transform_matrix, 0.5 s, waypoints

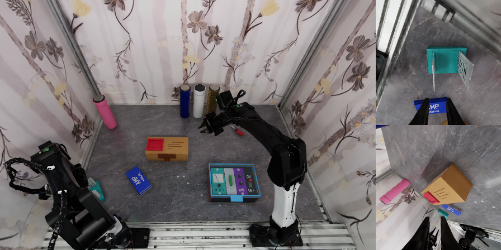R 417 -20 184, 17 64 -75, -72 -44 -54, 16. L 159 459 147, 1 1 -100, 86 51 1, 24. Camera -116 62 882, 62 -2 -78, -1 -100 1
right matrix: 0.677 -0.715 0.173 0.417 -0.629 -0.441 0.641 -0.020 -0.382 -0.542 -0.748 0.184; gripper: 0.016
left matrix: -0.513 0.859 0.011 0.159 0.859 0.513 0.005 0.459 -0.001 0.012 -1.000 0.147; gripper: 0.024

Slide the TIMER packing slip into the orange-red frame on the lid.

right matrix: 0.676 -0.716 0.174 0.416 -0.631 -0.441 0.639 -0.021 -0.381 -0.542 -0.750 0.183
left matrix: -0.526 0.851 -0.005 0.152 0.851 0.526 -0.005 0.454 -0.002 -0.007 -1.000 0.146
